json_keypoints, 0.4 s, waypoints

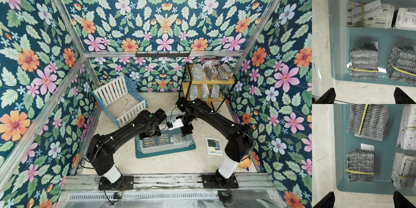R 267 -91 149, -6 17 -98, 98 20 -2, 78. L 233 112 145, 16 7 -98, 22 -97 -3, 79. Camera -120 73 885, 63 -1 -77, -1 -100 0
{"right": {"points": [273.8, -111.8, 267.2, 218.8, -101.2, 150.2, 315.0, -81.2, 148.1]}, "left": {"points": [213.7, 103.6, 263.1, 244.3, 63.5, 143.4, 222.1, 160.4, 146.6]}}

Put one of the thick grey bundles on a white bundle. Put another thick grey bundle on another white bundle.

{"right": {"points": [277.5, -114.4, 201.8, 214.6, -107.1, 88.8, 309.6, -86.5, 79.4]}, "left": {"points": [204.4, 100.2, 200.1, 241.8, 65.6, 80.9, 216.4, 160.5, 85.9]}}
